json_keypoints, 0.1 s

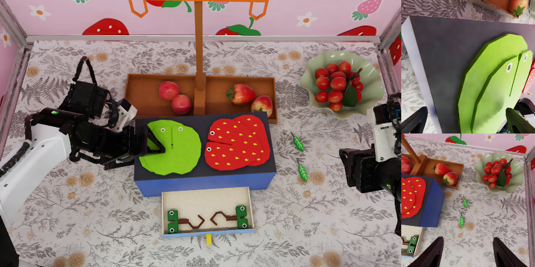R 252 -303 267, 70 12 -71, 18 -98 0, 62. L 299 130 133, 5 -65 -76, 3 -76 65, 95. Camera 5 -6 867, 43 1 -90, 0 -100 -1
{"right": {"points": [167.9, -317.5, 351.2, 244.4, -262.6, 266.3, 259.0, -343.1, 266.8]}, "left": {"points": [293.3, 208.0, 224.5, 301.2, 86.6, 170.6, 297.5, 174.3, 95.8]}}

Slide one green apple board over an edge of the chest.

{"right": {"points": [167.9, -317.4, 351.1, 244.4, -262.4, 266.3, 259.0, -342.9, 266.7]}, "left": {"points": [292.1, 208.0, 211.3, 300.5, 87.0, 156.3, 295.1, 175.3, 82.3]}}
